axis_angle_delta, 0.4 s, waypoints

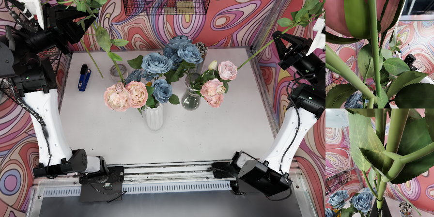R 278 -314 547, 79 58 17, 61 -76 -23, 2. L 227 174 673, 28 -93 22, -96 -28 5, 4. Camera -157 35 964, 46 -2 -89, -4 -100 0

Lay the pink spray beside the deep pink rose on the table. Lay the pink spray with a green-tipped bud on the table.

right position: 3.0 -0.3 -5.3; rotation: 0.11 0.99 0.08 8.9; gripper: 0.0
left position: 4.0 -0.2 -5.6; rotation: 0.44 0.84 0.31 7.7; gripper: 0.0
